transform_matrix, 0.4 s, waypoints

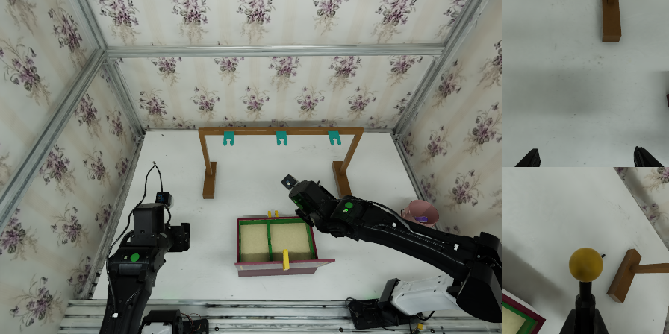R 299 -122 189, 75 -7 -66, 42 -72 56, 11. L 238 280 182, 63 -6 -77, -10 -100 0, 70. Camera -109 95 891, 61 -6 -79, -10 -99 0
right matrix: 0.514 0.419 0.748 0.299 0.693 -0.717 -0.074 -0.122 0.506 0.557 -0.659 0.189; gripper: 0.011
left matrix: 0.770 -0.098 0.631 0.238 -0.074 -0.995 -0.065 0.280 0.634 0.003 -0.773 0.182; gripper: 0.070

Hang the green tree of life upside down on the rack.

right matrix: 0.433 0.021 0.901 0.329 0.463 -0.863 -0.202 -0.157 0.773 0.505 -0.384 0.223; gripper: 0.000
left matrix: 0.769 -0.098 0.631 0.238 -0.074 -0.995 -0.065 0.280 0.635 0.003 -0.773 0.182
